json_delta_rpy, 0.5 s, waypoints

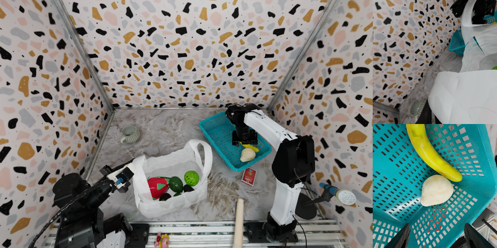R 358 -257 131, -2 -39 -92, -22 -90 38, 70. L 185 235 302, 83 -54 -16, -52 -62 -59, 6. Camera -54 60 794, 64 -2 -77, -1 -100 1

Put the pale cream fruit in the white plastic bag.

{"right": {"position": {"x": 3.4, "y": -40.4, "z": -90.9}, "rotation": {"roll": -3.5, "pitch": -4.3, "yaw": -8.3}, "grip": 0.77}, "left": {"position": {"x": 0.1, "y": 0.1, "z": 0.0}, "grip": 0.00}}
